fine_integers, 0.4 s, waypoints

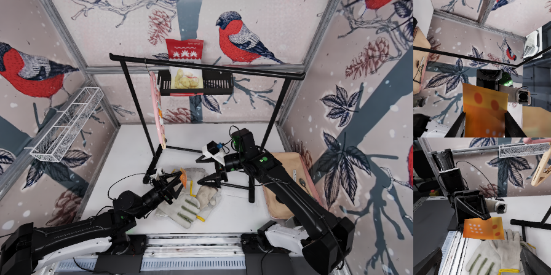R 177 -35 333, -11 96 -27, 99 9 -11, 90. L 169 36 296, 57 -80 19, 10 29 95, 41. Camera -128 -58 873, 65 0 -76, -1 -100 -1
17719,-3518,33287,-13776,-13778,-9158,9021,16891,3636,29576,12624,5804,3051,4129

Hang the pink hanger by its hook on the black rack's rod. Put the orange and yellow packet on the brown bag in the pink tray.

17877,-3529,32986,-13809,-13802,-9034,9166,16629,4180,30884,11991,5740,3063,3888
